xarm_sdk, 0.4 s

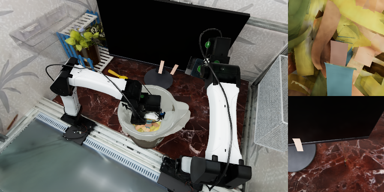R 338 -220 348, 73 12 -67, 8 -99 -8, 94. L 115 -40 120, 5 -9 -99, -95 -33 -2, 17. Camera -172 -191 811, 51 25 -82, 43 -90 0
right.set_servo_cartesian([337.7, -220.4, 348.3, -173.0, -47.4, -0.4])
right.set_gripper_position(850)
left.set_servo_cartesian([114.8, -39.6, 120.2, -178.8, -6.1, -71.1])
left.set_gripper_position(152)

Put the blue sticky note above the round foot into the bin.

right.set_servo_cartesian([337.7, -220.3, 348.6, -173.0, -47.4, -0.4])
left.set_servo_cartesian([110.7, -43.2, 106.1, -179.8, -7.0, -72.2])
left.set_gripper_position(23)
